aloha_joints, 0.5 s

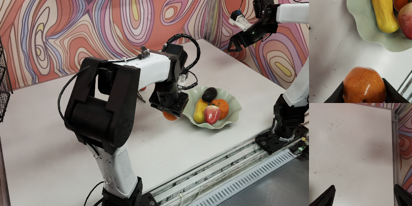R joints -20 81 61 -32 -13 -25, 367 -399 166, 65 0 -76, 13 -99 11, 94. L joints -54 82 61 -46 -1 4, 193 39 119, 22 -30 -93, -84 -54 -3, 52. Camera -301 385 659, 66 -38 -64, -50 -87 1
[-0.944, 1.435, 1.066, -0.809, -0.013, 0.066, 0.55, -0.344, 1.407, 1.072, -0.557, -0.226, -0.442, 0.99]

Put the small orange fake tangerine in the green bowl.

[-0.921, 1.716, 1.455, -0.965, 0.192, 0.520, 0.50, -0.344, 1.407, 1.072, -0.557, -0.226, -0.442, 1.00]
